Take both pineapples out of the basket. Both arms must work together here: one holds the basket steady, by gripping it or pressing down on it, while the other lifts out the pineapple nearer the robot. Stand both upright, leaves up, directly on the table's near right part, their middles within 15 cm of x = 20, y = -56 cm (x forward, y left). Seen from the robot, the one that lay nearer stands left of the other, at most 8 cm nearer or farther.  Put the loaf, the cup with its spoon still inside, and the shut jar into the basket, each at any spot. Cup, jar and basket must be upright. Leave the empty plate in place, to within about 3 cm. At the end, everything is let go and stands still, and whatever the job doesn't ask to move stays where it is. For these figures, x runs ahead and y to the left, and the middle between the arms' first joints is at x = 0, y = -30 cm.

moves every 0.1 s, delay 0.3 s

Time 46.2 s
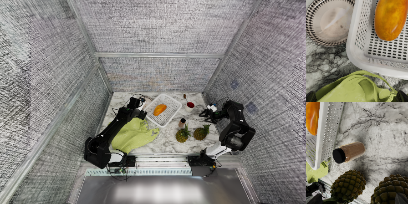C550 R602675356440576523576564487079 L475672368521580556588510453092

R490507509510472490500
R489507507509472490500
R489507507509471491500
R490506506509471491500
R490506504509471491500
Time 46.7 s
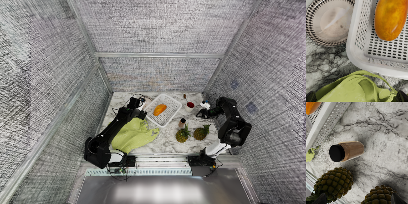C550 R596677360442581513581555520074 L475672368521580556588510453092

R489506502508471491500
R488506501508471491500
R489506501507471491500
R489506501507472491500
R490506501507472491500
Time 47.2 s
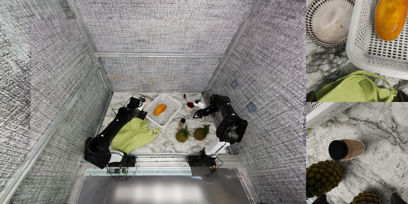C550 R591679362448585504574543552074 L475672368521580556588510453092

R490506500506471491500
R491505501507471491500
R491505501507471491500
R491505500506471491500
R491504501506471491500
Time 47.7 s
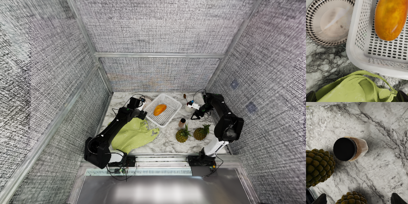C550 R585680362456590497555530578074 L475672368521580556588510453092

R492504502507471492500
R492504501506471492500
R493504502506471492500
R492504503507471491500
R492504502507471491500
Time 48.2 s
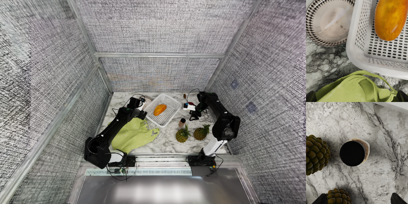C550 R580681362466594492527518595074 L475672368521580556588510453092

R493504503507472492500
R497502504505479493500
R497502504505480494500
R496501504506479494500
R495502504505480494500
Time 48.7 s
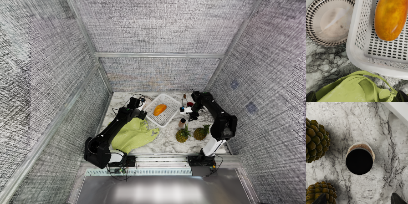C550 R576682361476597491496508600074 L475672368521580556588510453092

R495501504505481494500
R496501504505481494500
R498500504504486495500
R500500503503491496500
R502500503502494497500
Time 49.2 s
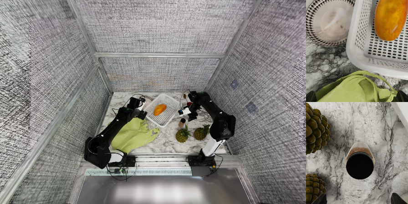C550 R574683361483598492475503597074 L475672368521580556588510453092

R502499502501496498500
R501499502501497498500
R501499501500497498500
hold
hold
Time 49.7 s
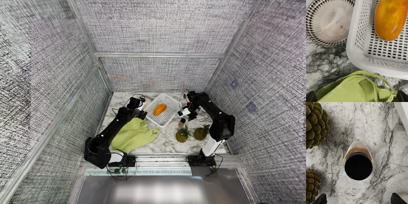C550 R573683362486599493468502595074 L475672368521580556588510453092

hold
R500502498
R500502498
R500502498
hold
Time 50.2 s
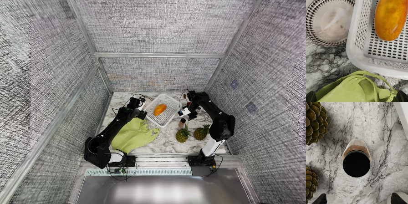C550 R573682363487599495465500594074 L475672368521580556588510453092

hold
hold
hold
hold
R498502500500504503500
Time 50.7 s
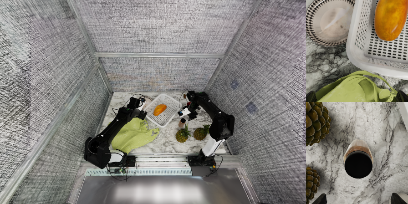C550 R573683362488599493465502594074 L475672368521580556588510453092

R497505500499508506500
R496509500498513510500
R495512499497516513500
R491519500498515512500
R486524501500512510500
R486518503502508508500
R488517505503506506500
R488515506505504505500
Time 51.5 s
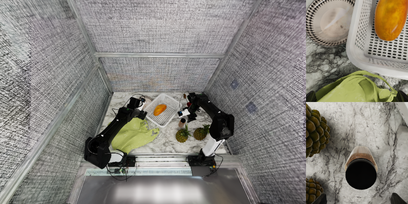C550 R572688361480597490476505597074 L475672368521580556588510453092

R488518503503503505500
R490515503503503504500
R492512505503503504500
R493512504503502504500
R494512502502502504500
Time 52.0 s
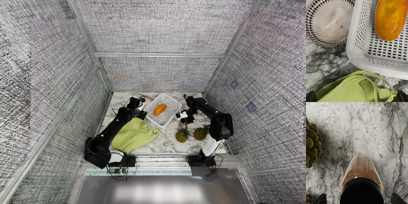C550 R570696360477597490480505598074 L475672368521580556588510453092

R494512501501502504500
R494511502501502504500
R494512502501502503500
R495512501500502503500
R495510500500502503500
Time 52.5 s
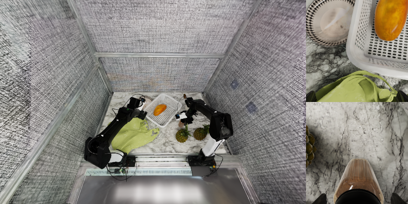C550 R569700361476597492480503598074 L475672368521580556588510453092

R496507500500502503500
R496505499500502503500
R496504499500502503500
R496504499500502503500
R496504499500502503500
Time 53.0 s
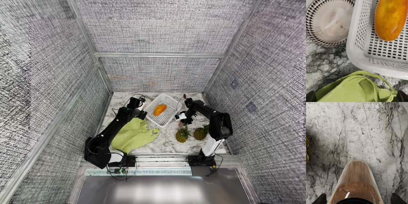C550 R569702361476597493480502598074 L475672368521580556588510453092

R496503499
R497500500
hold
hold
hold
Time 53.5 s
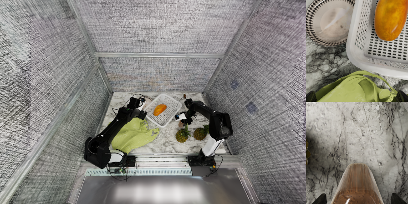C550 R568703361474596493482502598074 L475672368521580556588510453092

R501499500500499500460
R501499500500499500460
R501499500500499500460
R501499500500500500460
R501499500500500500460
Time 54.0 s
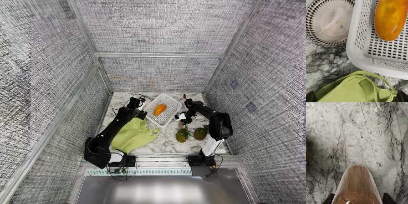C550 R568703361473596493482502598052 L475672368521580556588510453092

R501499500500500500460
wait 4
R500486499
R500473499
R495455500501505500490
R490441501502510500490
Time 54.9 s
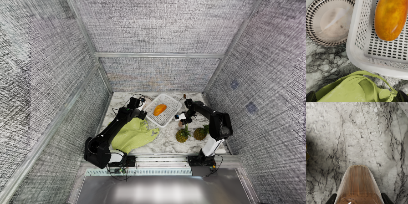C550 R568703361473596493482502598049 L475672368521580556588510453092

R483437499501518500490
R477439496499523500490
R472445497496527499490
R469449500495530499490
R468460507496530498490
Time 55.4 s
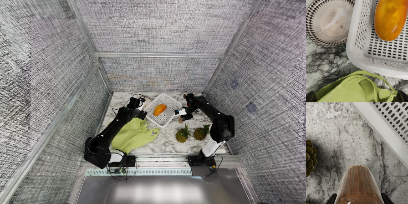C550 R564686363472596499491498600049 L475672368521580556588510453092

R469476513495529497490
R474492515494526496490
R477503524495525496490
R478507531497523496490
R477508536499522497490
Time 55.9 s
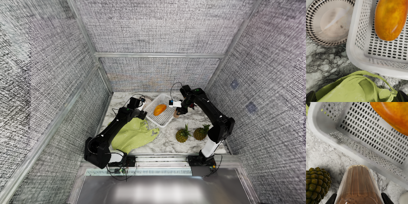C550 R549666365470595506518499598049 L475672368521580556588510453092

R482516540500519497490
R488522540501517497490
R492526543501515497490
R495519535503511498490
R498522537505510499490
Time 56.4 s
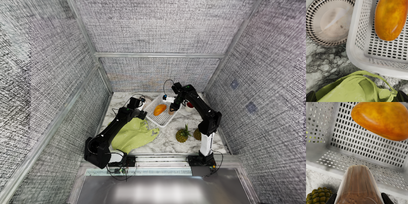C550 R540669375474596507540504592049 L475672368521580556588510453092

R501525536505509499490
R502532542505509499490
R504531536504508498490
R505534534504507498490
R505532530505506499490
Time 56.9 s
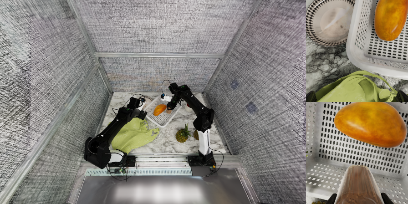C550 R537677384476597508548505587049 L475672368521580556588510453092

R505534529505506499490
R505533526504506499490
R504530523504505499490
R502526519504504499490
R502523517505503499490
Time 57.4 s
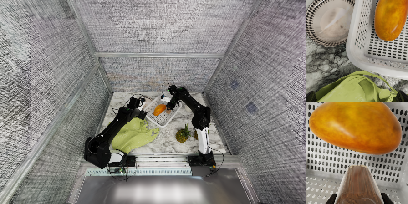C550 R538688391477597509553505585049 L475672368521580556588510453092

R502521516504503499490
R502519515504503499490
R502516515504503499490
R503518513504503499490
R503518512503503499490
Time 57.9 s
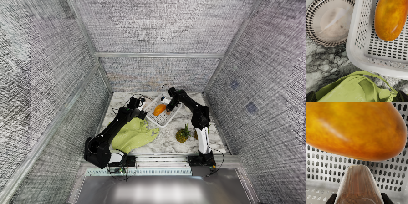C550 R539695392477597509554505584049 L475672368521580556588510453092

R503517512503503499490
R503511514504503499490
R503510513504503499490
R503509512503503499490
R504509511503503498490
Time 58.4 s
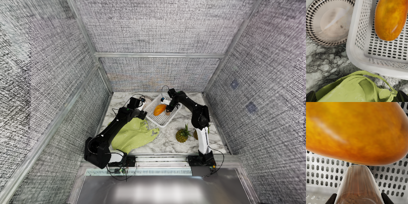C550 R538699393477597510554504584049 L475672368521580556588510453092

R504508511503503498490
R504508511503503498490
R504508509502503499490
R503507506
R502505503
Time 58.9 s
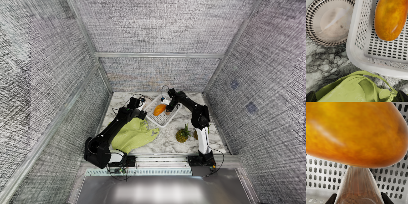C550 R538700394477597512554503584049 L475672368521580556588510453092

R500501502
hold
hold
hold
R500501500500500499525
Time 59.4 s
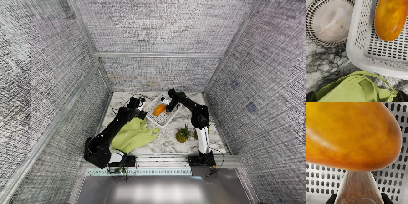C550 R539701396478597513556501583049 L475672368521580556588510453092

R500501500500500499525
R500501500500500499522
R499498499
R498495499
R498495500
R498479499
